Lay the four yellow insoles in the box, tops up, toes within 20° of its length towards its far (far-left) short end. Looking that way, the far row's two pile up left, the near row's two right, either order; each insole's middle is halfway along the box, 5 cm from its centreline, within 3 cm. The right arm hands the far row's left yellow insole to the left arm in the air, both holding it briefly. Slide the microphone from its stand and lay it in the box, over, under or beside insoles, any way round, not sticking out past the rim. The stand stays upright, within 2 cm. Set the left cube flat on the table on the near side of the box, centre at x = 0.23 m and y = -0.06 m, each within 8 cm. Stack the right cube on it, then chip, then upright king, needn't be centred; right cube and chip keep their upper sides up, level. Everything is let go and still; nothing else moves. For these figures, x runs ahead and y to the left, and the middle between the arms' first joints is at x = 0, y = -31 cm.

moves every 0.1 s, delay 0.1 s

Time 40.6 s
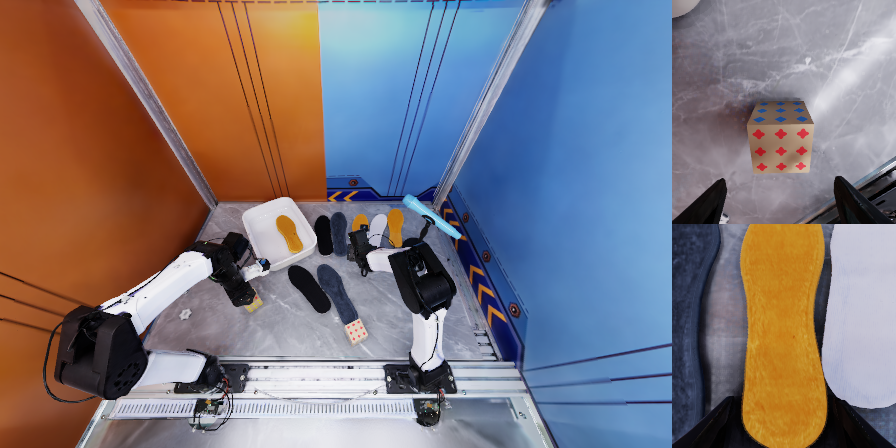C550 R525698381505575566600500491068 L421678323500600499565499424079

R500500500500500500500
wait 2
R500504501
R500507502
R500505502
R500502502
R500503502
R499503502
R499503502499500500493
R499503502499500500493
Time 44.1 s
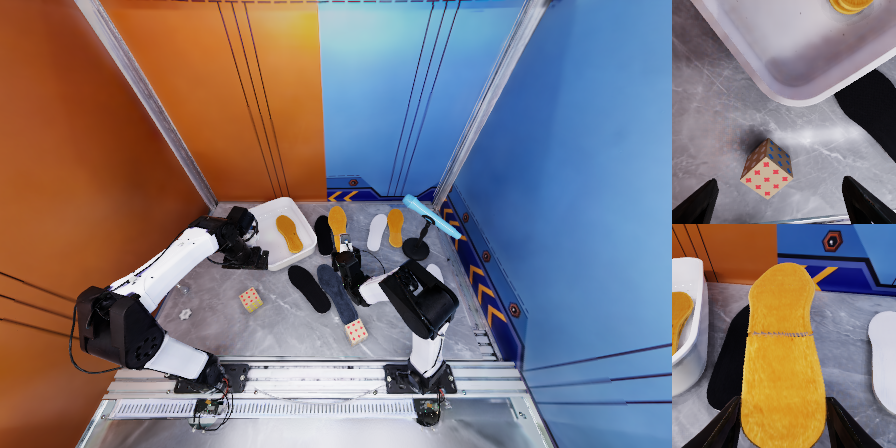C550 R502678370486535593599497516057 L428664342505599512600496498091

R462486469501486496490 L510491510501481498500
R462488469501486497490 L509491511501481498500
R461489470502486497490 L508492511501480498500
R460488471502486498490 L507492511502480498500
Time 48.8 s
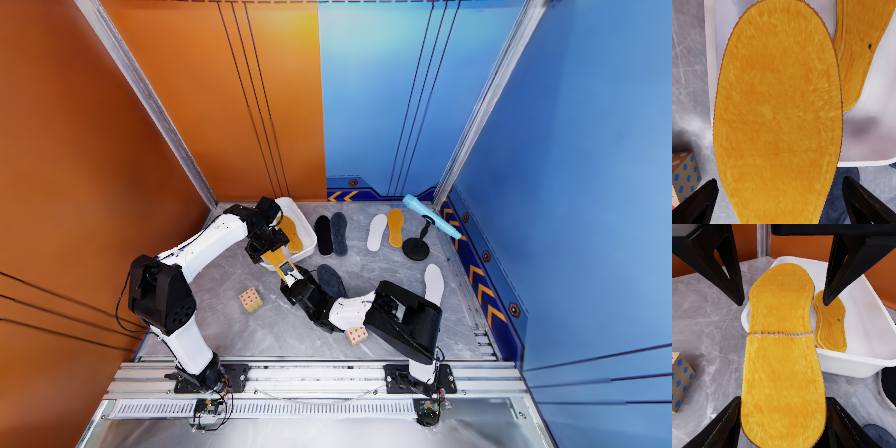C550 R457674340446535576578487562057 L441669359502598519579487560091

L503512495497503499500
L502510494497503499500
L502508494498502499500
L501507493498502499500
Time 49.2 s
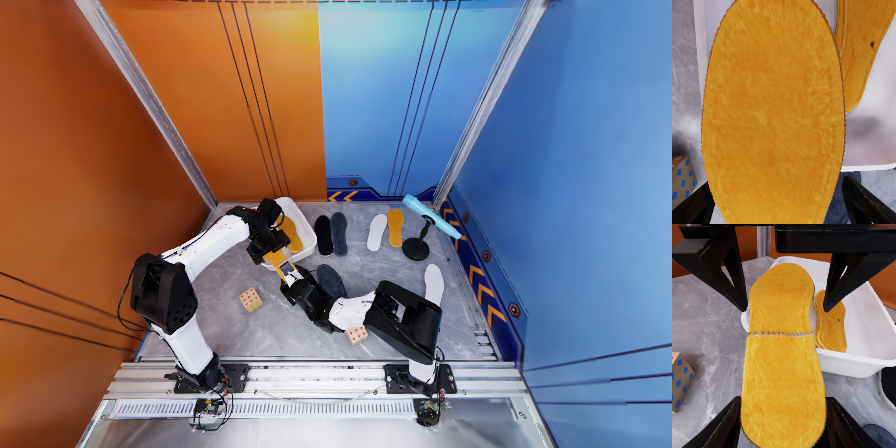C550 R457674340446535576578487562057 L441671359502598519579487560091

L501506493497502499493
L501504494497502499493
L501503495498502499486
L500503495498502499486
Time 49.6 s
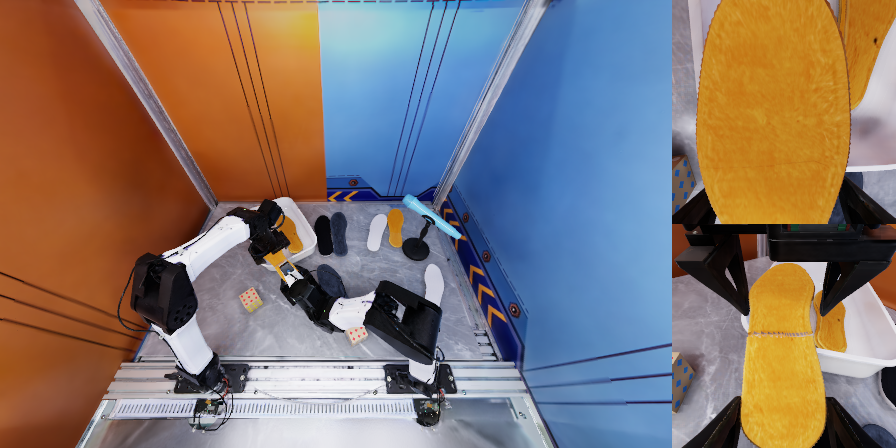C550 R457674340446535576578487562057 L442672358503598518580487559083

L499502496499501500486
L500499499500500499486
L500498500500500499486
L500498500500500500486
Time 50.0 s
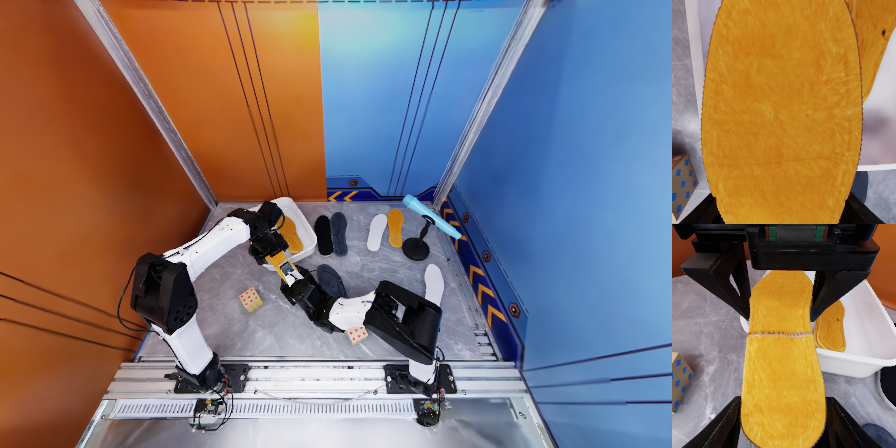C550 R457674340446535576578487561057 L442673357503599516580488559071

L500498500500500500493
L500498500500500500493
L500498500500500500493
L500498500
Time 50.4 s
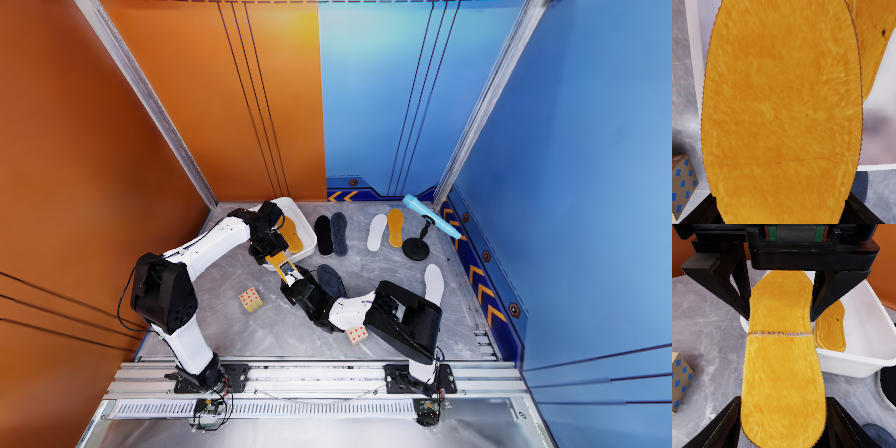C550 R457674340446535576578487561057 L442673357503599516580488559071

L500498501
L500498501
L500498501
L500498501
L501498501
L501498501
L501498501
L500498501
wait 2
R500501500500500499528
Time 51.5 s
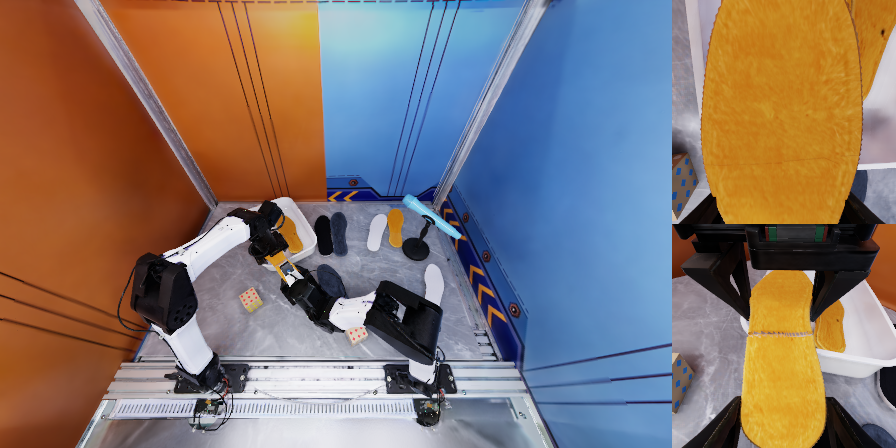C550 R457674340446535576578487561057 L442672357503599516580488559071

R500501501500500499528
R500501501500500500519
hold
hold
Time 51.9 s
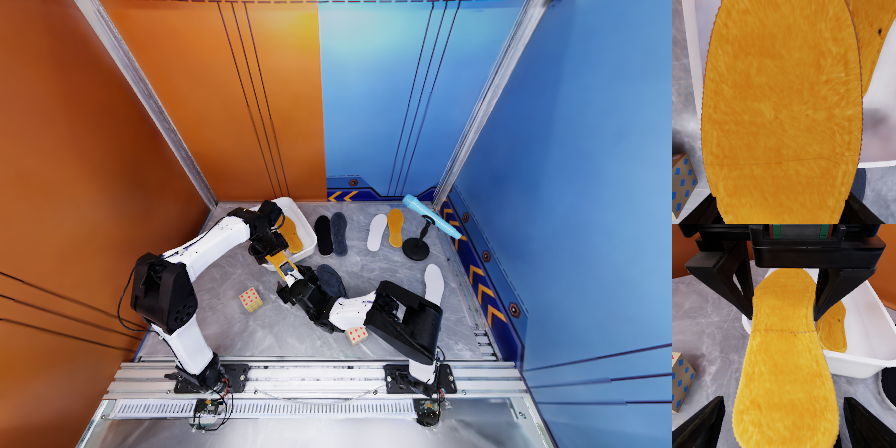C550 R457674340445535576578487562083 L442672358504599516580487558071

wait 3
R510498490
R520496480
R532497489499505500493 L495501507
R536495504498509501493 L491501515500501502490
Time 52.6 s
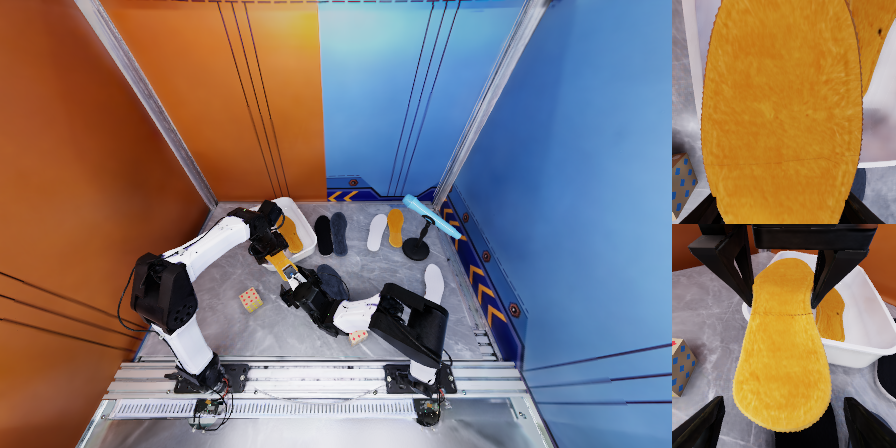C550 R462674335445537575577486563081 L442672358504599517580487558071

R539498518497512502495 L490502521500502503490
R544505526495514501500 L483507529498502504490
R546510528494514500500 L478512531496502506490
R543511528494513500500 L475513533495503507490
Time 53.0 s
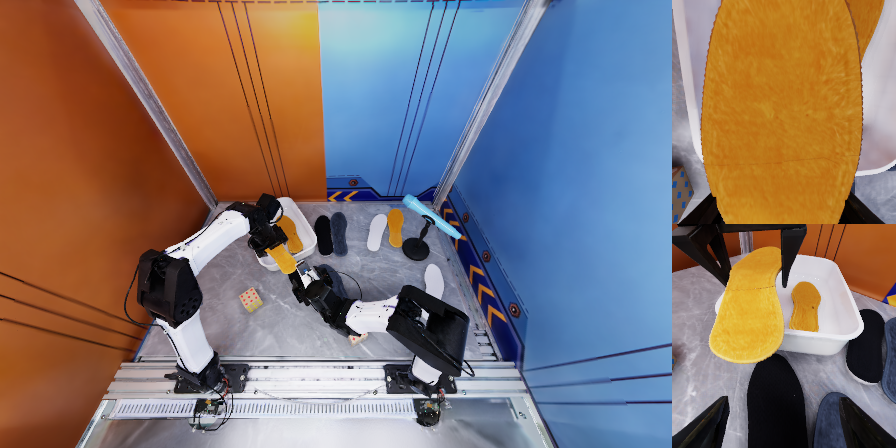C550 R474673342453537580584490554077 L440670367503598519581486557071

R531509519495509500500 L480511523496503506490
R530509518495508500500 L480511522496504506490
R531509519495508500500 L479512524495504507490
R537510524494510500500 L476513532495504508490
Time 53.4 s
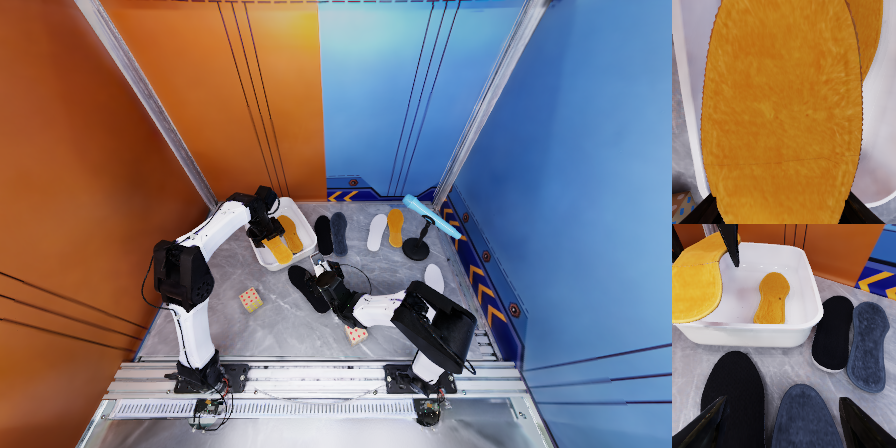C550 R484675349461540583589492545077 L435670376500598518583490555071

R530508518495508500500 L478515524495503507490
R529509517494508500500 L478520519494503507490
R530509518494508501500 L478522517493503506490
R537510523494510501500 L478525524494503506490
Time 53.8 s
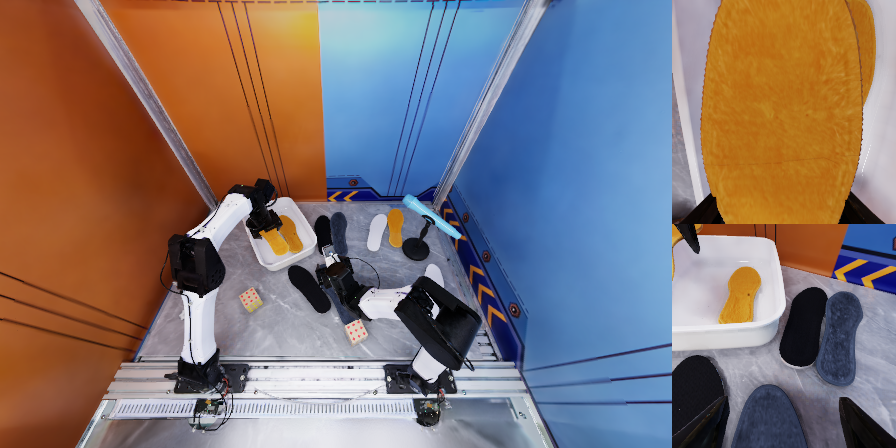C550 R493677356469543585593493537077 L430672386497598518585493553071

R529508518495508501500 L480524518495502506490
R528509518495507501500 L483528509494501505490
R528510519494507501500 L487531502494501504490
R535511525493509501500 L489533505496501504490
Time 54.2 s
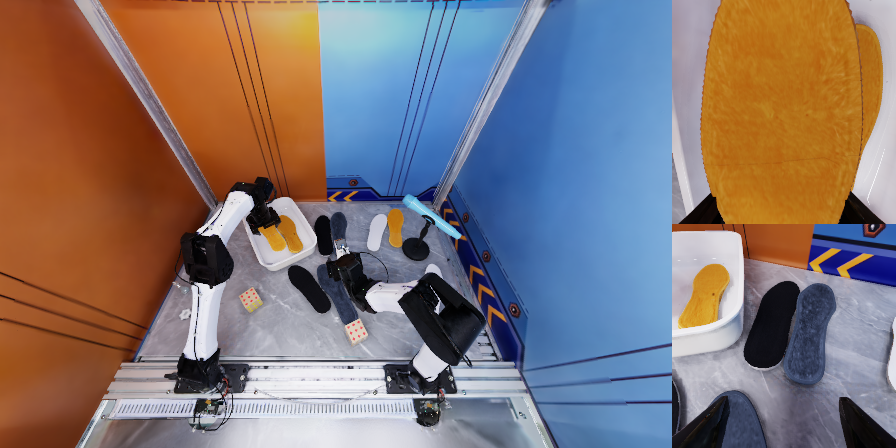C550 R502678362476545586595495529077 L427676391494598516585496552071

R527510521494508500500 L489530505497501503490
R524511521494507500500 L489534505497500503490
R526513522493508500500 L489537505497500503490
R533515527493510500500 L489540506497500502490
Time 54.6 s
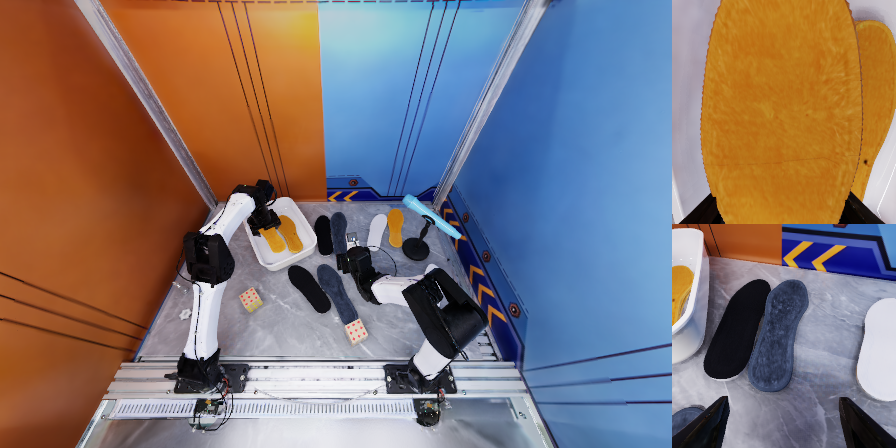C550 R513679370484548586598497520077 L426681393493599516586498551071

R528513521494508500500 L490537505497500502490
R526513520494507501500 L491536505497500502490
R527513521493508501500 L491536505498500502490
R534514527493510501500 L491540504497500502490
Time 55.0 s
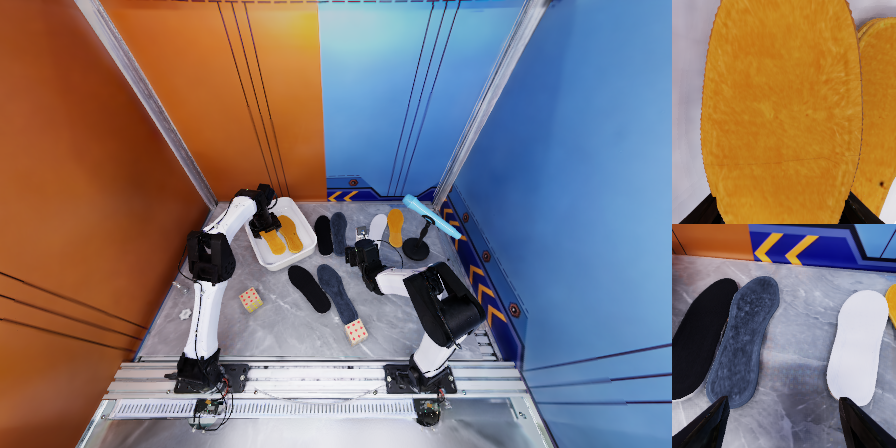C550 R521681376491551586599498512077 L425686394493599515586498551071

R527512521494508501500 L491537502497500502490
R527514520493508501500 L491530501497500502490
R528515520492508501500 L492523500498500502490
R535516526492510501500 L493518500
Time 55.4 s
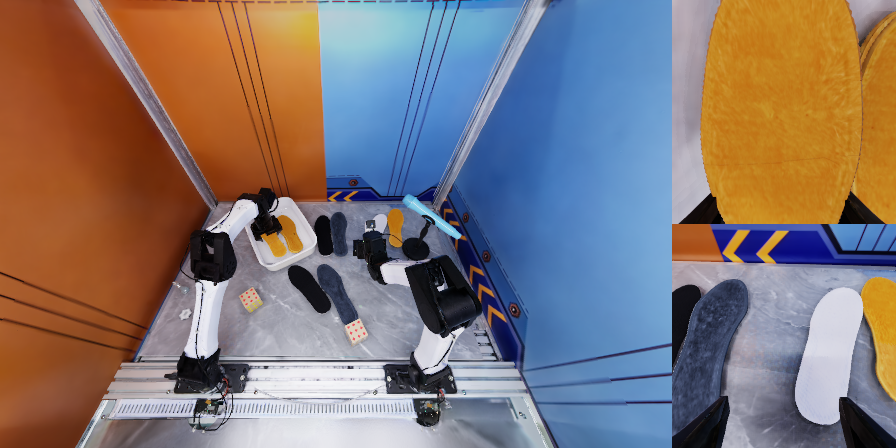C550 R531682383498554584600499503077 L424692395493599515586498551071

R529514520493508501500 L493518499497499502490
R529516518493508501500 L493516498497499502490
R529517519492508501500 L493515498497499502490
R535517524492510501500 L495510499
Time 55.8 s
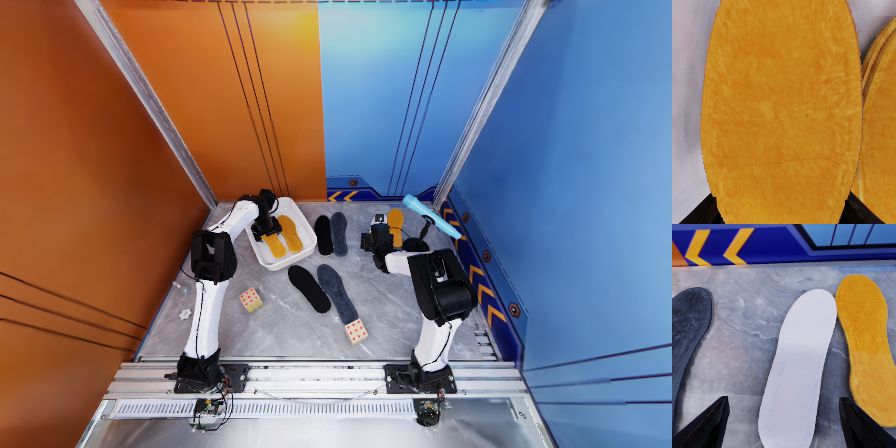C550 R541684391506557582600500493077 L423695395492599514586500551071

R529515519493509501500 L498505499
R529516517493509501500 L500502500500500500514
R530518518492509501500 L501501500500500500514
R537519523491511501500 L501501499500500500510
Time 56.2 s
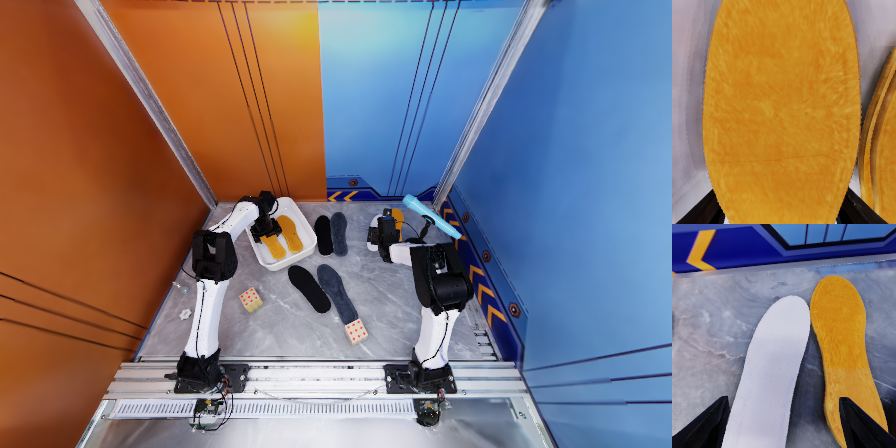C550 R550685399512560579599500485077 L423696395491599513586501551083

R532517517492509501500
R532518516492509501500
R532519516492509501500 L501498500
R537521522491511501500 L501498500
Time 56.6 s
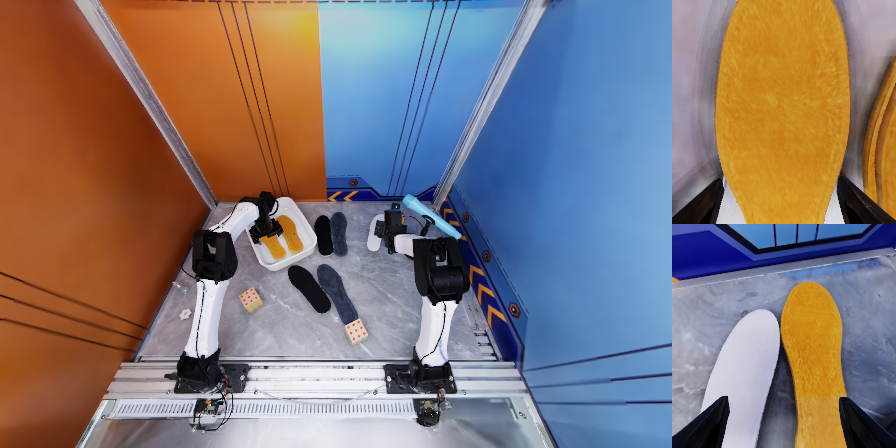C550 R560687406518562576597500476077 L422697395491599513586501551083

R531519515492510501500 L501498500
R520517505493507500500 L502484500
R509516496493504500500 L502470499
R505515496494503500500 L511461491500501499506
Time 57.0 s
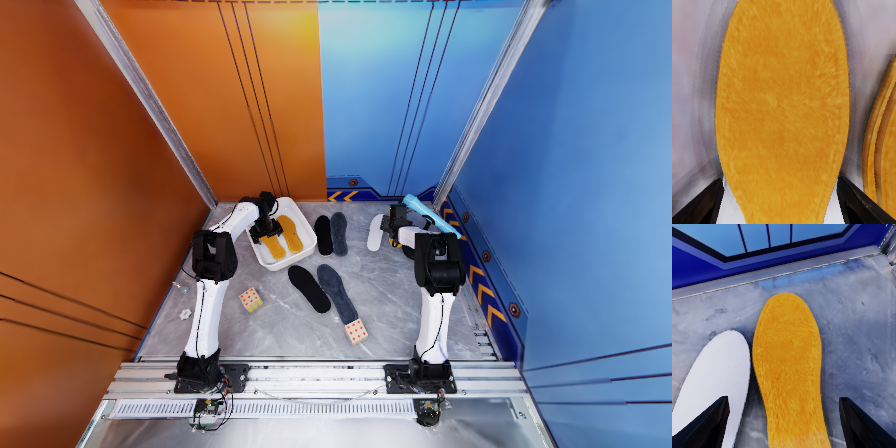C550 R566688411522565573596500470077 L422696395491599513586501551083

R505513497496503500500 L519460482500501499506
R505511499497503500500 L523463472
R505511499497503500500 L530460467499501499500
R505510499497502500500 L534459467
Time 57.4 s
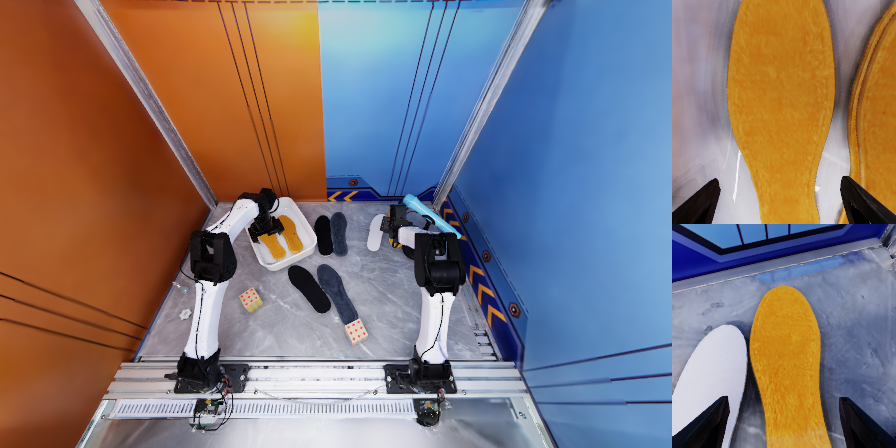C550 R566690410523566571595500470077 L426690390491599511586502550089

R504507499 L533462467501499498500
R503503499 L522472475
R503500500 L521474475500498498500
R502499501 L523474472
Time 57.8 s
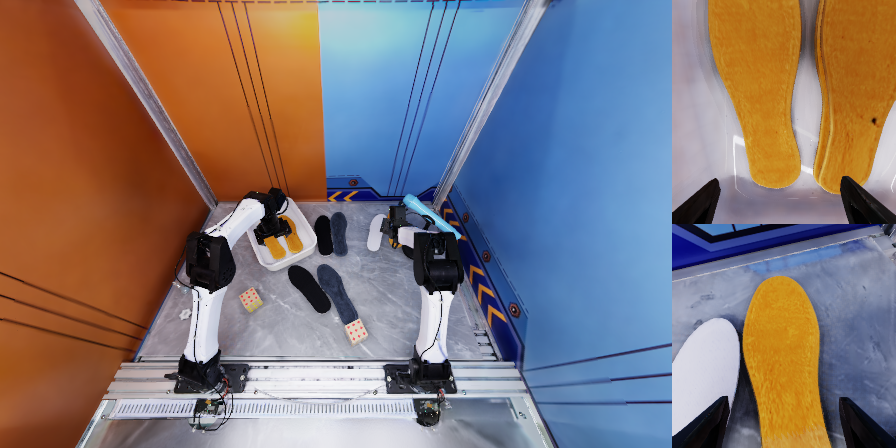C550 R567692409524568569595499468077 L437682382492599511588502548089

L528472466
L523472473501498497500
L526470473501499497500
L525471471500498497500
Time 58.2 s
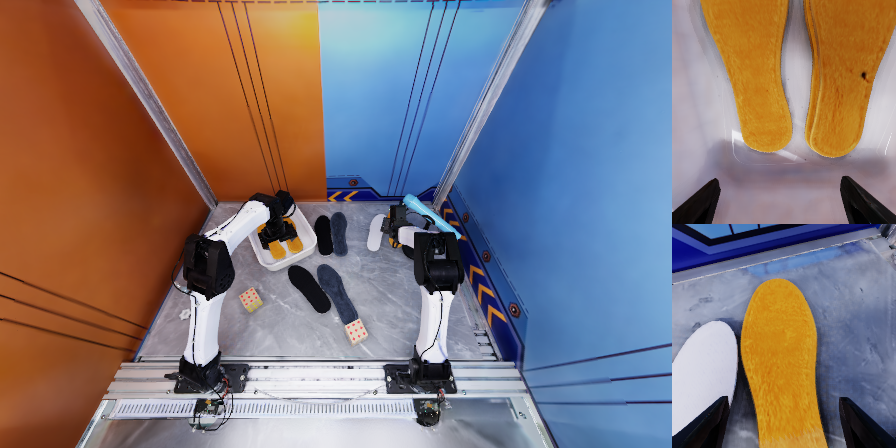C550 R568692410524568569595499468077 L444678374492599510588502547089

L527472465499498497500
L521476470499498497500
L524476468499499497500
L525477467499498497500
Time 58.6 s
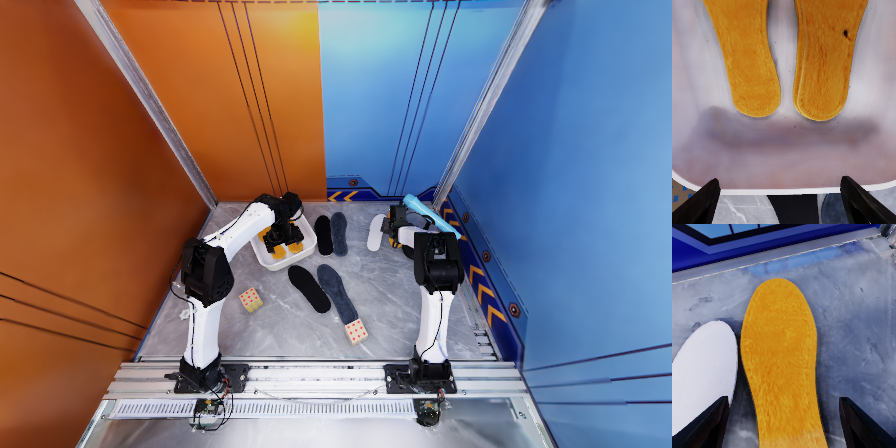C550 R568692410524568569595499468077 L451674367493599510588502547089

L529477462498498497500
L523478469498498497500
L524480467498498497500
L524482465498498497500
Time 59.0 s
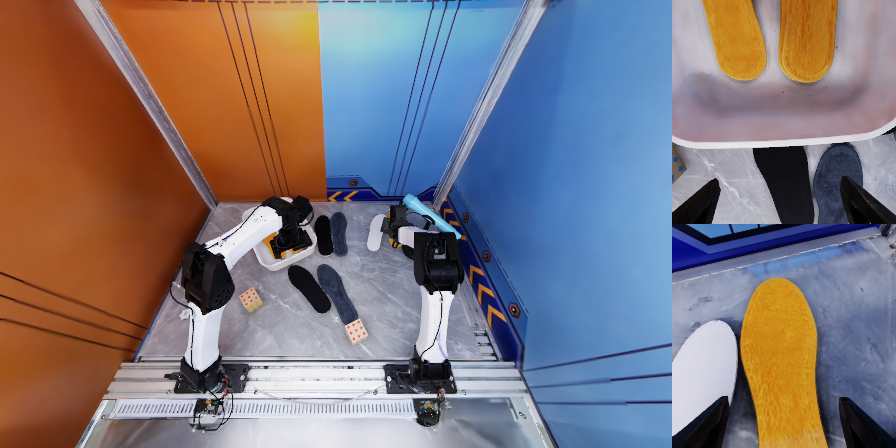C550 R568692410524568569595499468077 L460671358493599508589502545089

L528481461498498497500
L521482468498498497500
L523485467498498497500
L523488465498497497500
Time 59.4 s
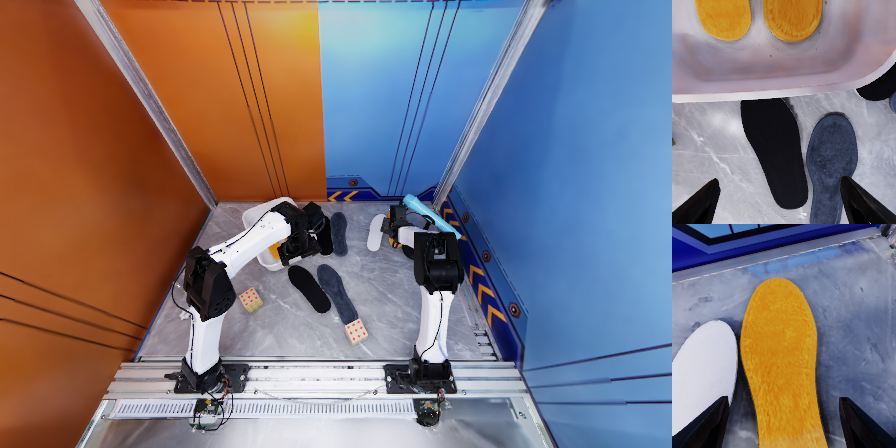C550 R568692410524568569595499468077 L467669351494600507590502544089

L526489461498497497500
L521488467498497497500
L523489467498498496500
L523491466498497496500
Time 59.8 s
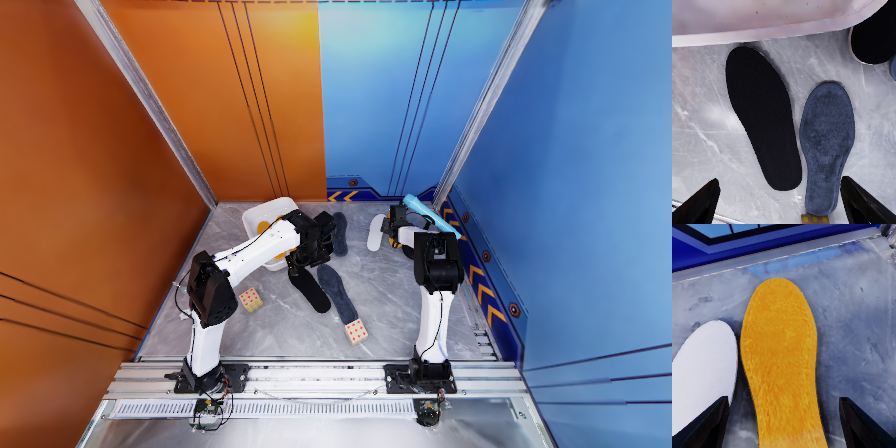C550 R568692410524568569595499468077 L477670341494600506590502543089

L526492462498497497500
L520491469499497497500
L523493468498498496500
L523496468498497496500
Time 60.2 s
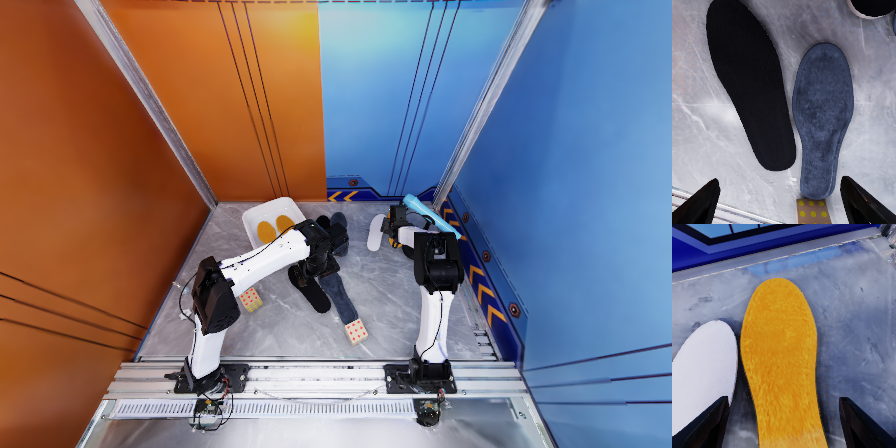C550 R568692410524568569595499468077 L484671332494600505591503542089

L527498466498497496500
L521497473498497496500
L524500470498498497500
L525503469497497497500
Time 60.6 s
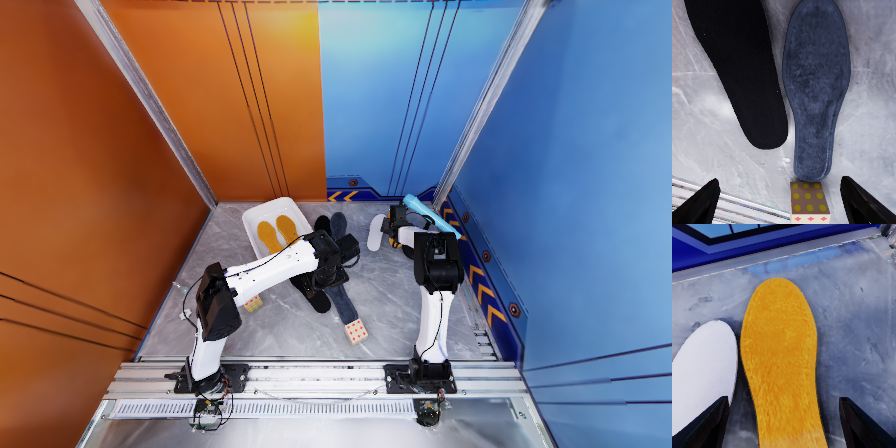C550 R568692410524568569595499468077 L491672324497600505591501542089

L529506466497497498500
L524506473497498498500
L526507472496498498500
L527506472497498498500
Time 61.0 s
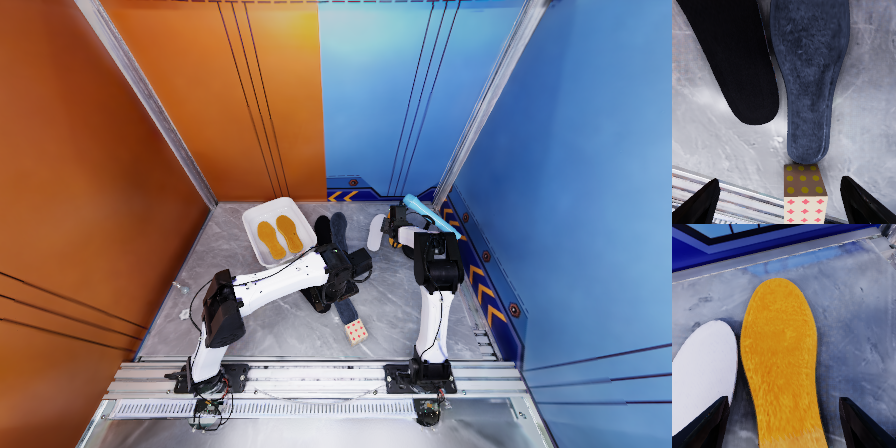C550 R568692410524568569595499468077 L498674315497600503591501541089

L530505470497497497500
L525505474497498498500
L522504474497498498500
L519503479497497498500
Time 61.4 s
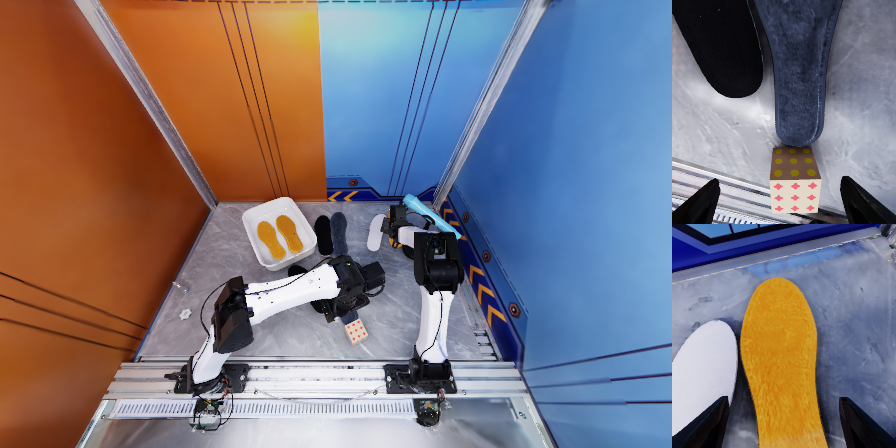C550 R568692410524568569595499468077 L506677307498600503591501540089

L518502480497497498500
L516502483497497499500
L513501484497498499500
L511501484497499500500
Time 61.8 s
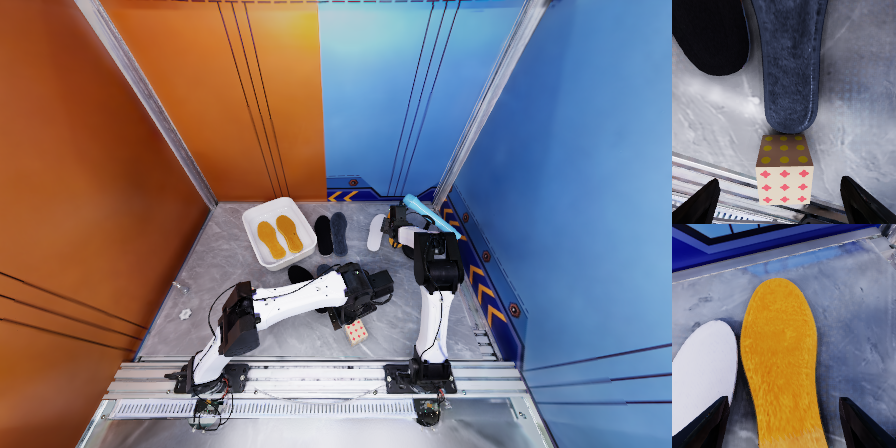C550 R568692410524568569595499468077 L511678304500600502591499542089

L508500486497499500500
L507500487497498500500
L505500487497498501500
L506501486497499501500
